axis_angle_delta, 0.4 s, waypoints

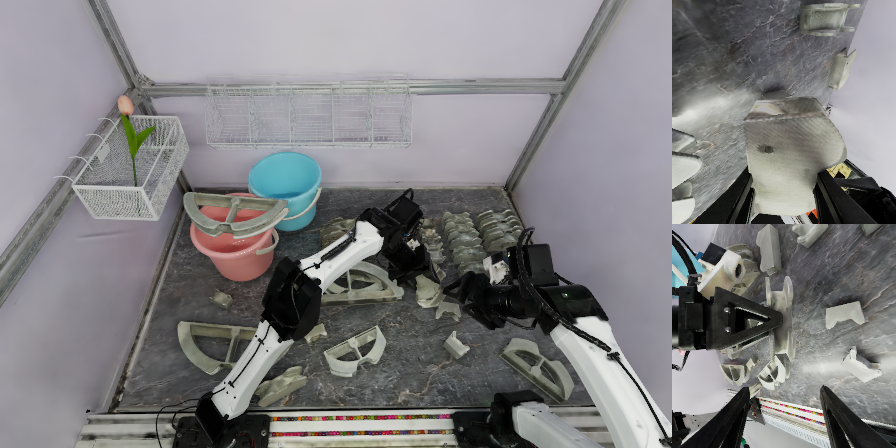R 221 -212 184, 42 47 -77, -34 -71 -62, 67. L 298 -169 122, -28 -64 -71, 3 -75 66, 50. Camera -122 62 864, 64 -1 -77, -1 -100 0

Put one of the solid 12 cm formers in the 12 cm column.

right position: 1.0 -0.3 0.8; rotation: -0.24 -0.94 -0.24 4.0; gripper: 6.8
left position: 0.2 -1.3 1.3; rotation: -0.96 0.01 -0.26 5.6; gripper: 0.8
